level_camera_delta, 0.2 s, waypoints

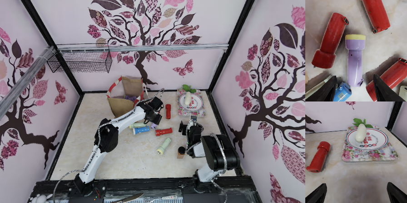R 236 824 493, 7 34 94, 100 3 -8, 93. L 3 831 530, 19 93 32, 88 -2 -48, 61. Camera 913, -1 77 64, 100 1 0

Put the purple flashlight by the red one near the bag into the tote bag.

R500500500 L499508499500500502499
